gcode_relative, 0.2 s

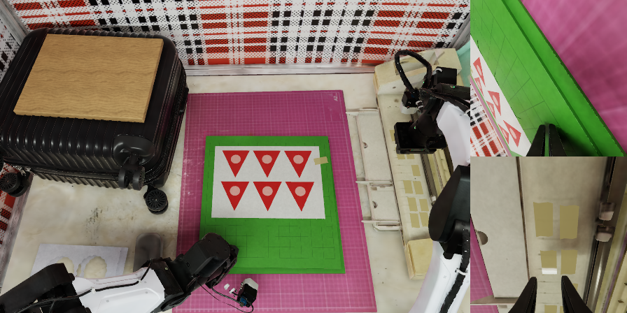R 458 -392 71, 11 0 -99, 2 -100 0, 28. L 220 28 22, 47 -47 -75, -52 54 -66, 3. Camera 9 -13 902, 46 4 -89, 1 -100 -4

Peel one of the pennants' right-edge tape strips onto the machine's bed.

T1 G91 G1 X-0.4 Y0.1 Z0.1 A0.1 B0.0 C0.1 S32.1
T2 G91 G1 X0.0 Y0.0 Z0.0 A0.0 B0.0 C0.0 S2.9
